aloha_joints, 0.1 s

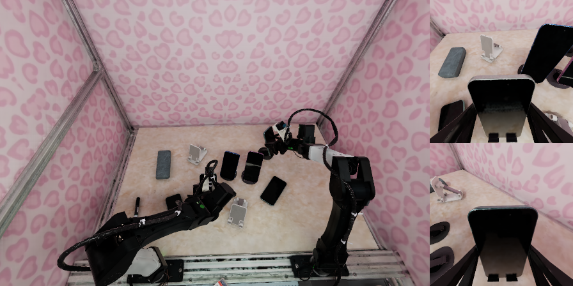R joints -2 117 78 1 -41 -26, 532 -215 114, 61 63 -47, 71 -70 -1, 72. L joints -55 79 43 -15 -44 -38, 284 106 128, 83 4 -56, 2 -100 -4, 71. Camera -103 89 875, 64 -2 -77, -3 -100 0
[-0.962, 1.373, 0.749, -0.258, -0.774, -0.660, 0.79, -0.039, 2.043, 1.354, 0.023, -0.714, -0.456, 0.79]

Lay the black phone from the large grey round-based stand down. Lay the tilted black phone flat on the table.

[-0.945, 1.367, 0.797, -0.322, -0.759, -0.648, 0.67, -0.032, 2.030, 1.385, -0.048, -0.709, -0.456, 0.67]
